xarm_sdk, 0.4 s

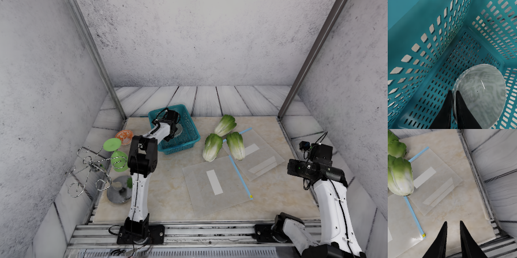R 231 -384 195, 55 -15 -82, -26 -97 0, 24. L 541 234 59, 48 20 -85, 76 -57 30, 6. Camera -134 73 878, 66 -1 -75, -1 -100 0
right.set_servo_cartesian([230.8, -383.5, 195.0, -179.9, -34.6, -15.0])
right.set_gripper_position(210)
left.set_servo_cartesian([540.9, 234.1, 59.2, 160.7, -25.7, 61.9])
left.set_gripper_position(49)

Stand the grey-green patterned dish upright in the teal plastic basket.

right.set_servo_cartesian([230.8, -383.4, 194.9, -179.9, -34.7, -15.0])
left.set_servo_cartesian([540.6, 233.9, 56.3, 161.2, -25.4, 61.7])
left.set_gripper_position(158)
